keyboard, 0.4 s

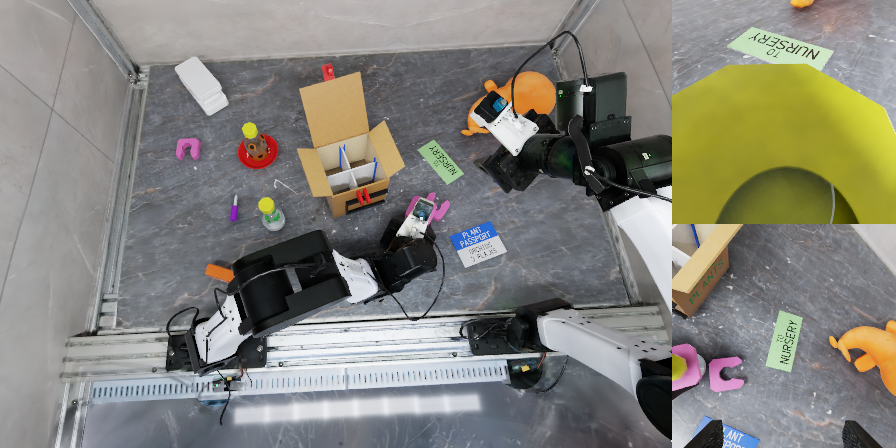R 262 555 332, -28 79 55, 65 -26 71, 68. L 166 782 284, 40 46 80, 89 0 -45, 50. Camera 804, -1 94 34, 100 2 0

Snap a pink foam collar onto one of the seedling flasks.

R> x1 L> d1 r1 w1 x35
